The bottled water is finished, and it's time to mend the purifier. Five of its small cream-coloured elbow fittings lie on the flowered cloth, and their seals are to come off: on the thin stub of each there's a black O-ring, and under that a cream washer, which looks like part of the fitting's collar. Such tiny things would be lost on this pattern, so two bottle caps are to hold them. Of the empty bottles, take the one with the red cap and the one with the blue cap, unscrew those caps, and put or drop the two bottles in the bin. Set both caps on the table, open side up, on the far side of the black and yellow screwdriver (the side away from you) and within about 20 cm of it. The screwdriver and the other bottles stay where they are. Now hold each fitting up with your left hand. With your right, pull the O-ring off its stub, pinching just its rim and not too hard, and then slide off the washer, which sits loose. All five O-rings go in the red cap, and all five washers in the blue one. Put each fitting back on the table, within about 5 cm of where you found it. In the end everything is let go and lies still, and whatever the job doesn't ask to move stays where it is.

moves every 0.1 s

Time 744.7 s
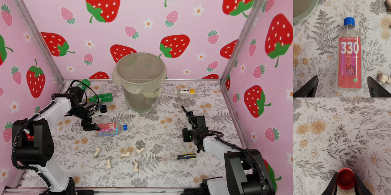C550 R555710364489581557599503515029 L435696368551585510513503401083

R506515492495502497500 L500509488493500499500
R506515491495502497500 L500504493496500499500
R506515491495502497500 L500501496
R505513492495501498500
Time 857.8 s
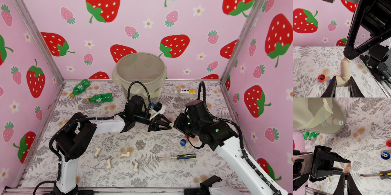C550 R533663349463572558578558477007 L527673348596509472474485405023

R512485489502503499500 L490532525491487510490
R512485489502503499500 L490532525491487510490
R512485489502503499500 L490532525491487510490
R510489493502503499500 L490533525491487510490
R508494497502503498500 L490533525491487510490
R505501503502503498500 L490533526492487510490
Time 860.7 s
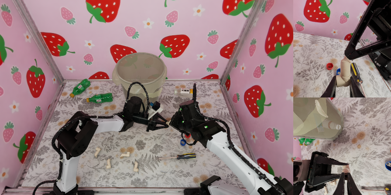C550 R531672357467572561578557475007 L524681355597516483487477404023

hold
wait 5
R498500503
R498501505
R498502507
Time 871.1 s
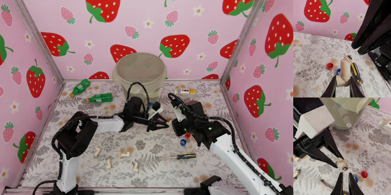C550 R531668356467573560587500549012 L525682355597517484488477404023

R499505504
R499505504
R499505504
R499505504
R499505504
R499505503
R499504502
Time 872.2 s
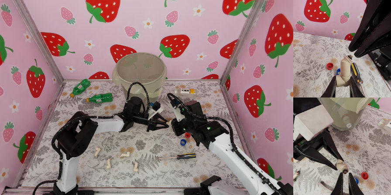C550 R531669357467573560588501548012 L525682355597517484488477404023

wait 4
R500501500
R499502500
R499503501
R498504503
R498505504
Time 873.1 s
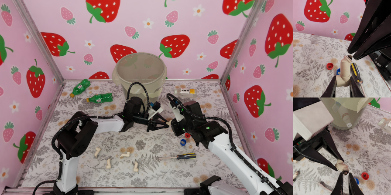C550 R530670357467573559588500548012 L525682355597517484488477404023

R498505504
R498504504
R498503504
R498501503
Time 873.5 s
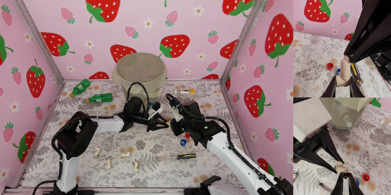C550 R530671358467573559588500548012 L525682356597517484488477404023

R499501502
hold
hold
hold
hold
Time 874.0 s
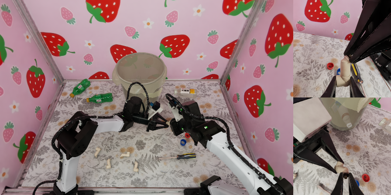C550 R530671358467573560588500548012 L524682356597517484488477403023

hold
hold
hold
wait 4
R500500499500500500495
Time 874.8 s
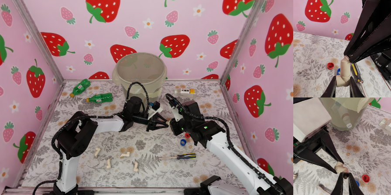C550 R530671359467573560588500548012 L524682356597517484489477403023

R500500499500500500495
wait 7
R502499498
R503497496
R504493493499502501500
R506490490498504502500
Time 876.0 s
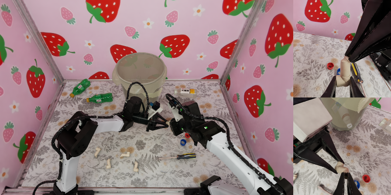C550 R530671358466573560588501548007 L524682356597516484488477404023

R508486487496507506500
R510483485495510508500 L500501502
R510479484493515512500 L499501503
R510476483492518516500 L497503506
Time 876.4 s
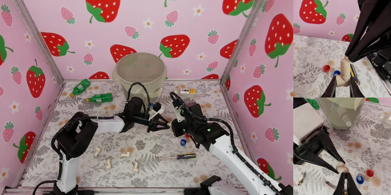C550 R531670355466573559591509541007 L525680353597515480484478404023

R511474483490522519500 L496505509499497502490
R513475482488526521500 L496509510498496503490
R514476482487528522500 L496513512497495504490
R515476482486529523500 L495516515496494505490
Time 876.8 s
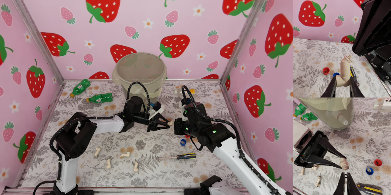C550 R533665350465572560593532515006 L525678354597514481484479403023

R513478485487529523506 L496515512496495504490
R509483488486527523500 L501512502497499503490
R507488491488524521500 L505509496
R506487493490522519500 L504507496
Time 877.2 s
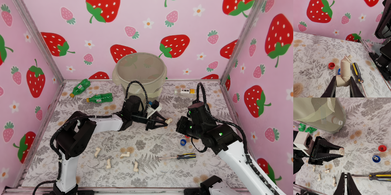C550 R535663347466573560586549490006 L523681357598517485489477403023

R505487495494515513500 L503503497
R503488497497509508500 L503498497
R503488498499505504500 L503495497
R502489499501502503500 L503495497
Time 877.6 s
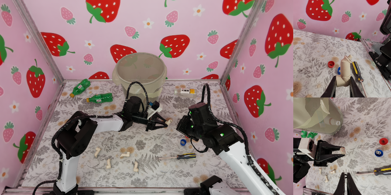C550 R536663345466573559579556476006 L524682357597518485489475404023

R502489499 L502496498
R502489499 L501496499
R501490499 L500497499
R500493499 L500497499
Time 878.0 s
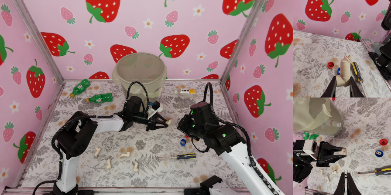C550 R537660345466571561578558476006 L524682356597517484489475404023

R500498499 L500498499
L500498499
L500498499
L500498500
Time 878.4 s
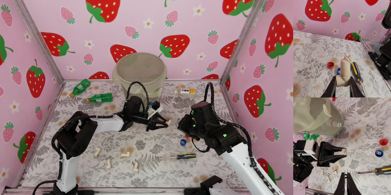C550 R537660345466571561578558476006 L524682356597517484489475404023

L500498500
hold
hold
hold
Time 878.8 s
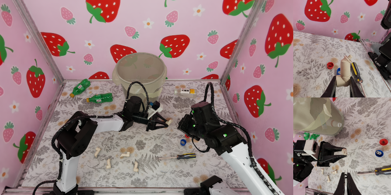C550 R537660345466571561578558476006 L524682356597517484488476404023

hold
hold
hold
R505509503500497495500
R510518506501494491500
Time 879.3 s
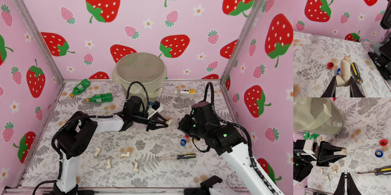C550 R538660346466572561579557477006 L524681356597517484488476404023

R516536512501488485500
R519550516502483480500
R519555521503478478500
R517554524505475477500
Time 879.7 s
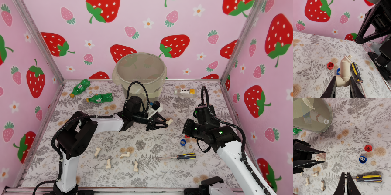C550 R546675349474579555591540486006 L524681356597517484488476404023

R516551526507474477500
R516550527508473477500
R517549527508473477500
R518549528508474476500
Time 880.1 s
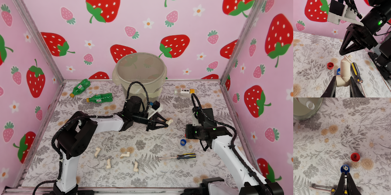C550 R553692356480584550598518508006 L524681356597517484488476404023

R514547525508477480500
R511545521508481484500
R506535516507488490500
R503527512506493494500
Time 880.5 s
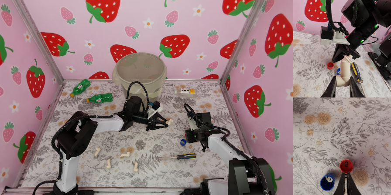C550 R556706360484586549597504525006 L524681356597517484488476404023

R500513510506497497500
R500507507504499498500
R500504504
R500506501
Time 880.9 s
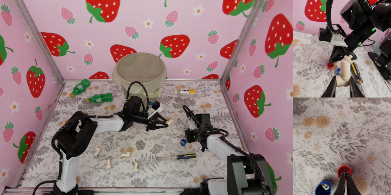C550 R556707362484583553596501527006 L524681356597517484488476404023

R500507498
R500508497
R500507497
R500505498
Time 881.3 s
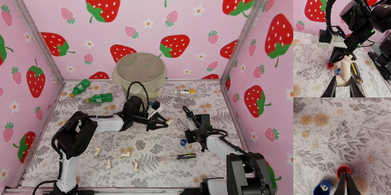C550 R557708362485584553596500527006 L524681356597517484488476404023

R500502499
hold
hold
hold
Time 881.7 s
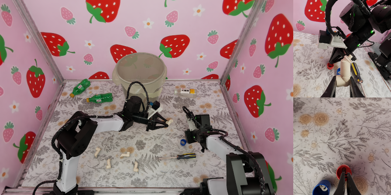C550 R557709362485584552596500527006 L524681356597517484488476404023

R500500499500500501517
R500500500500500501517
R500500500500500501510
hold
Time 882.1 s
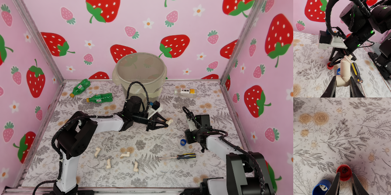C550 R557709362485584552596500527022 L524681356597517484488476404023

hold
hold
R498487500
R498475500
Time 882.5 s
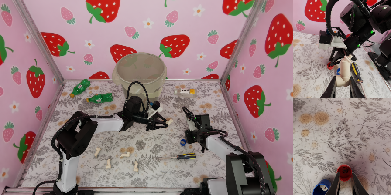C550 R557709361485584552596501527022 L524681356597517484488476404023

R488458497502497501500
R479444495505495502500
R470441488505492502500
R468446483503492502500
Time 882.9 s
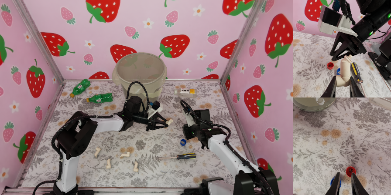C550 R549692362478579558594500535022 L524681356597517484488476404023

R469451481502493502500
R471452481502494502500
R472451482503495501500
R473448483504495501500
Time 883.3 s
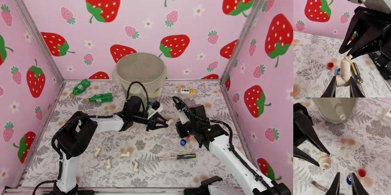C550 R536676358469575558589501546022 L524681356597517484488476404023

R478463492504497501500
R484479499502499500500
R493497505
R496503509
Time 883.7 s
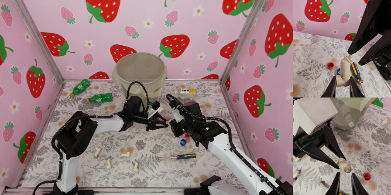C550 R530671356465574558587502550022 L524681356597517484488476404023

R498501510501503499500
R498498510503502500500
R499495509504502501500
R499494507504502501500
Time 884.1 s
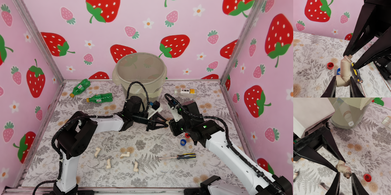C550 R529672358466574558587502549022 L524681356597517484488476404023

R500496505503502500500
R501497504
R501497503
R501498503
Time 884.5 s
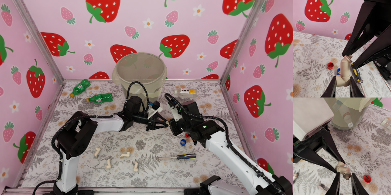C550 R529672359466574559587501548022 L524681356597517484488476404023

R501498503
R501498502
hold
hold
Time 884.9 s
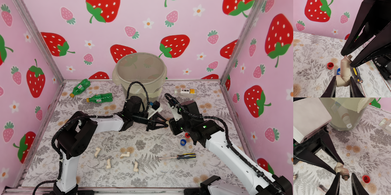C550 R529672359467573560588500548022 L524681356597517484488476404023

hold
hold
R499500500500500500488
R499500501500500500488
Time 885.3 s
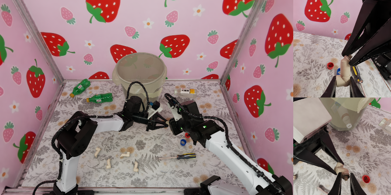C550 R529672359467573560588500547017 L524681356597517484488476404023

R499500501500500500493
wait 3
R501499499
R501497498
R502495496
R503494495
R504491493 L500500500
R506489491 L500501500
R507485487
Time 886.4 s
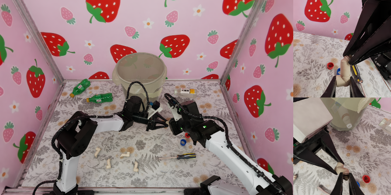C550 R529671359467573560588500548012 L524681356597516483488476404023

R509481484
R518498482498503499500 L490509496496494508490
R527516482496506498500 L480517493491487516490
R533539484493509497500 L464529486485478529490
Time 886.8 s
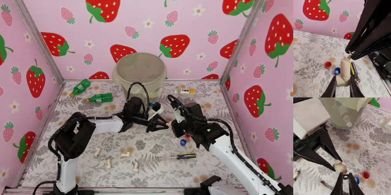C550 R533672355468574560589501546012 L523682353597522486492473404023

R540559487490513495500 L453535480481473538490
R535566490489512495500 L448536476484472545490
R532562495492512497500 L444541473485472551490
R525554500496510498500 L441551468487474556490
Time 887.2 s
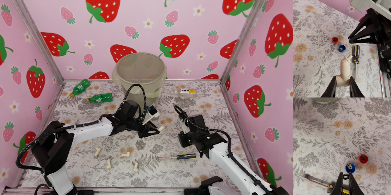C550 R545694350480583552594501533012 L511687348583555504527466410023

R520551502497508498500 L435556467488474560490
R510538504500505499500 L432555470494477561490
R505527506503503500500 L429549472499479561490
R502511507504501501500 L441554481501485546490
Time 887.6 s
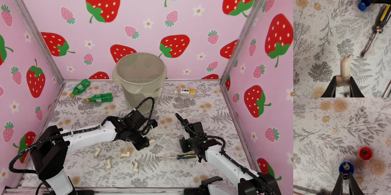C550 R548708349484585550596501529012 L497701338543589512554485417023

R501503506504501501500 L454561489501488533490
R502499504 L466554496500491521490
L474541498500493514490
R502502498 L484521501501495508490
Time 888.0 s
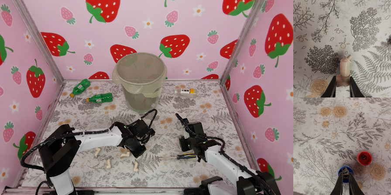C550 R548707352484583553596501528012 L489714336525596514560496420023

R503503496 L490511502502496505490
R503503496 L489511499501496505490
R502502497 L487512497500496506490
R501501498 L487512496499496506490
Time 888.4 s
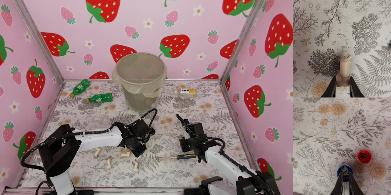C550 R549708351484584553596501528012 L490714337526595516561497421023

L486512496499497506490
L488510496498498506490
L491508496499498505490
L494505497499499503490
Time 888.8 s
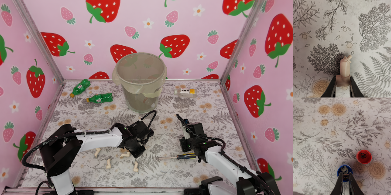C550 R549708351484583553596501528012 L487716337521596516563499422023

L496502497
L498501498
hold
hold
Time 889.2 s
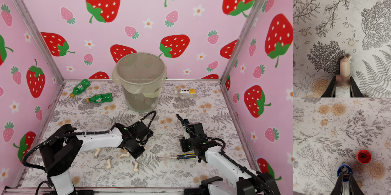C550 R549708351484584553596501528012 L487717336520597516563500423023

hold
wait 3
R500500500500500500510 L501499499500500500518
R500500500500500500510 L501499499500500500518
R500500500500500500507 L501499499500500500513
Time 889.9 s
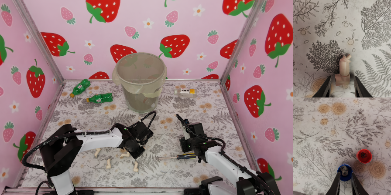C550 R549708351484584552596501528021 L486717336520597516563500422039

hold
hold
L501499501
R499486500 L501485501
R499473500 L501471501
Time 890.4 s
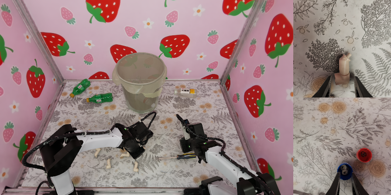C550 R549707350484584552596501528022 L486717335518597515563500422039

R491452502500497500500 L500462490496490500500
R483438504501494501500 L500455479493480500500
R477434501500492500500 L496466463489469502500
R476439494497491499500 L491480453486461505500
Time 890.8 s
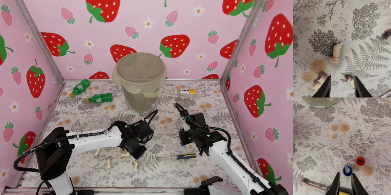C550 R545690353481581555595501532022 L487707331516598513572497431039

R476442491496491498500 L487491452486458508500
R477444492495491498500 L487493456488457509500
R479450493494492498500 L490491467492463507500
R481454493494493498500 L493491475494469505500
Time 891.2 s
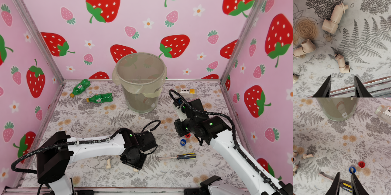C550 R535667353474581552590500544022 L484707316502600505593499464039

R485466493495494498500 L495491486496479503500
R489475493496495498500 L497492493498487501500
R494489494496498498500 L499492497498492500500
R496495496496499498500 L500492498499496499500
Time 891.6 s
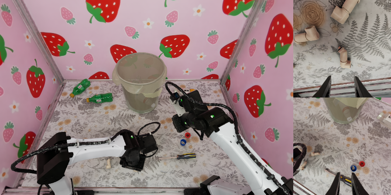C550 R532659352473583550588500547022 L483707314499600503597502476039

R497498499 L501492498
R498497501 L501493498
R497496502 L501493499
R497495503 L501494499
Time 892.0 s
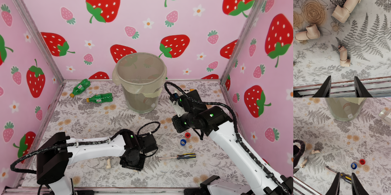C550 R532660351474584547588500548022 L483706314499600503598501478039

R497496503 L500496499
R498497502
hold
hold
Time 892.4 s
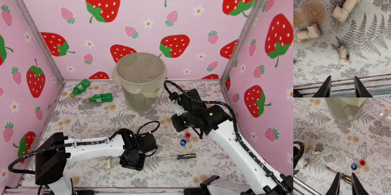C550 R531658352474584547588501548022 L483705314500600503598500478039

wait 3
L502509500500499501500
L504518499
L504528499
L502539499
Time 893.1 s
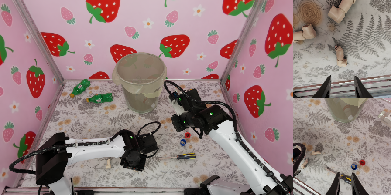C550 R531658352474584547588501548022 L485707313502600503598499478039

L500540500
L501534501
L503522502
L501515501
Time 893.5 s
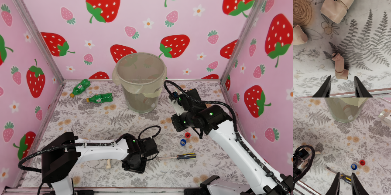C550 R531658352474584547588501548022 L485714313501600503598499479039

L499512500
L497512499
L496512499
L495512499
